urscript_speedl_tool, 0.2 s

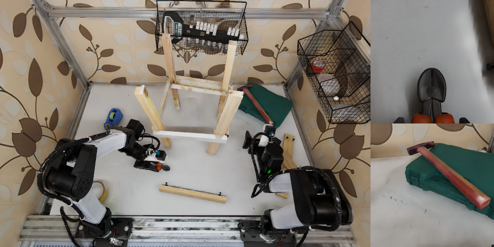R 316 772 454, 8 25 96, 99 4 -10, 93. L -118 831 340, 62 77 -17, -28 1 -96, 41. Camera 873, 0 83 55, 100 0 0

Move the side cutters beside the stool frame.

speedl(in_tool([0.000, 0.000, 0.000, 0.00, 0.00, 0.00]), a=5) # right
rq_move(0) # right
speedl(in_tool([-0.010, 0.005, 0.001, 0.00, 0.00, 0.00]), a=5) # left
rq_move(255) # left
